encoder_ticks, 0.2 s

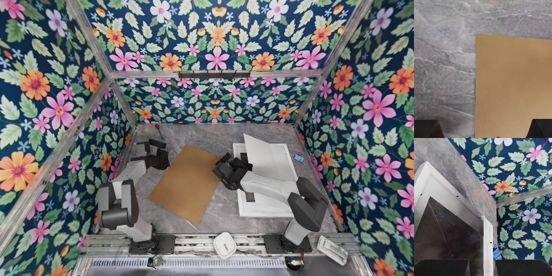R joints 51 99 63 -30 70 -1, 318 -168 147, 82 -49 -30, 3 -49 87, 1. L joints 7 93 55 -15 29 21, 376 286 68, 59 -41 -70, -45 -88 14, 29. Camera -103 47 903, 63 1 -78, 0 -100 -1
2625,3175,2766,1703,2849,2032,1,2132,3108,2676,1876,2374,2288,29

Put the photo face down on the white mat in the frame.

2637,3261,2758,1757,2861,2097,0,2132,3108,2676,1876,2374,2288,30
